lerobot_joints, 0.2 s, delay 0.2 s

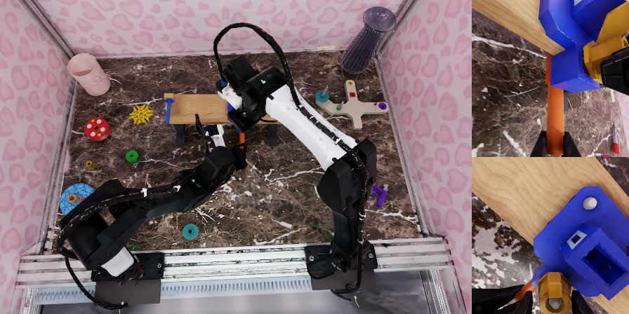R joints 34 120 114 -69 0 -8, 384 -40 146, 19 15 -97, 66 -75 1, 35. L joints -50 102 45 29 -14 -59, 326 -33 87, 71 -51 -49, -3 -71 70, 13. Camera 5 -2 879, 34 -1 -94, -4 -100 0
{"right_j1.pos": 34.4, "right_j2.pos": 120.1, "right_j3.pos": 114.1, "right_j4.pos": -68.7, "right_j5.pos": 0.5, "right_j6.pos": -7.5, "right_grip.pos": 39, "left_j1.pos": -50.1, "left_j2.pos": 102.3, "left_j3.pos": 45.0, "left_j4.pos": 28.7, "left_j5.pos": -13.6, "left_j6.pos": -59.4, "left_grip.pos": 15}

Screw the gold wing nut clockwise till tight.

{"right_j1.pos": 34.3, "right_j2.pos": 120.2, "right_j3.pos": 114.0, "right_j4.pos": -67.6, "right_j5.pos": 0.7, "right_j6.pos": -7.6, "right_grip.pos": 12, "left_j1.pos": -50.1, "left_j2.pos": 102.3, "left_j3.pos": 45.0, "left_j4.pos": 28.7, "left_j5.pos": -13.6, "left_j6.pos": -59.4, "left_grip.pos": 0}
